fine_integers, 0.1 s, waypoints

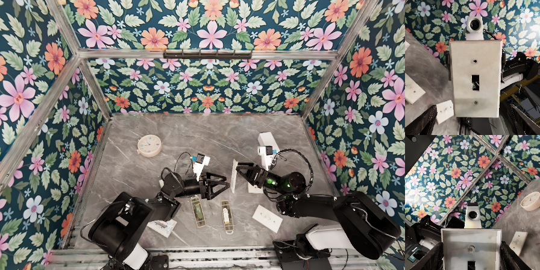R 243 -69 264, 39 89 23, 64 -8 -77, 66. L 210 -18 227, 2 -100 9, -65 5 76, 86. Camera -108 106 923, 61 -8 -79, -11 -99 2
24348,-6853,26440,-13857,-1748,-9059,6617,21013,-1811,22707,14192,-5052,5903,8579

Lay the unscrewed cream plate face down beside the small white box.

25021,-7969,24732,-15000,-1847,-8804,2516,20550,713,22256,14823,-5148,6477,8659
